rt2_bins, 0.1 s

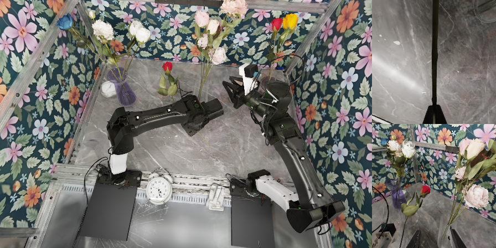R 284 -127 398, 72 68 -13, 69 -73 -1, 31. L 221 -20 155, 28 0 -96, 64 -74 19, 4. Camera -183 -6 946, 46 3 -89, 8 -100 1

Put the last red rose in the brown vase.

0 126 131 130 128 127 131 173 128 128 128 128 128 128 255
